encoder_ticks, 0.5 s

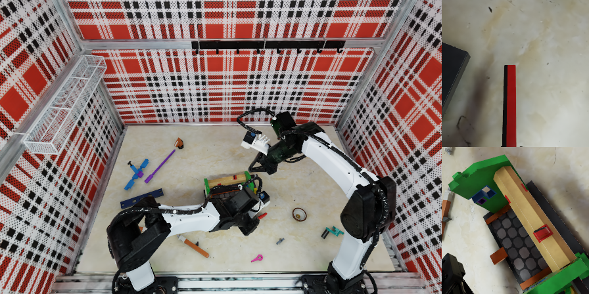R joints 24 106 98 -65 -40 -34, 331 -49 215, -3 67 -74, 89 -32 -33, 0. L joints -57 98 54 -11 5 -5, 207 -59 67, 23 -55 -80, -84 -53 12, 7. Camera -121 64 886, 64 -1 -77, -1 -100 0
2317,3253,3166,1306,1597,1658,0,1396,3163,2664,1928,2110,1992,7

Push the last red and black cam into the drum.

2312,3264,3186,1286,1521,1621,0,1306,3116,2771,1545,1670,1367,0
